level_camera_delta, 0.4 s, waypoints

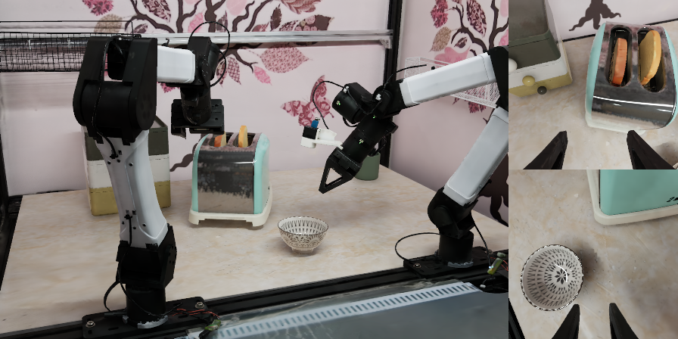R 155 367 1117, -58 81 6, 25 11 96, 31. L -119 253 1140, -6 65 76, 100 1 7, 58. Camera 488, 0 28 96, 100 0 0

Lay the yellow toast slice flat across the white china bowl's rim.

R556487499505496510501 L539484514482507501492
